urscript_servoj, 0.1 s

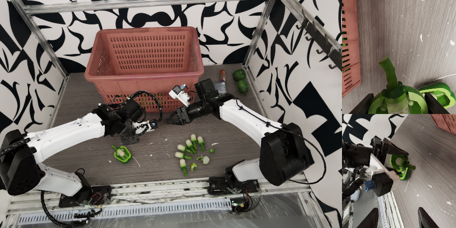R joints 23 74 51 -30 -56 2, 222 -60 208, -1 89 -45, 64 -33 -69, 51. L joints -48 81 58 -48 -15 38, 223 102 126, 37 -6 -93, -93 -11 -36, 66. Camera -186 -45 841, 57 -3 -82, -7 -100 -2
servoj([0.4023, 1.2954, 0.8931, -0.5291, -0.9848, 0.0392]) # right
rq_move(116) # right
servoj([-0.8412, 1.4193, 1.0207, -0.8315, -0.2588, 0.6580]) # left
rq_move(75) # left

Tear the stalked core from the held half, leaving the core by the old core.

servoj([0.4492, 1.3122, 0.8857, -0.4504, -0.9530, 0.1058]) # right
rq_move(114) # right
servoj([-0.8373, 1.2992, 0.9510, -0.6649, -0.2190, 0.9814]) # left
rq_move(83) # left
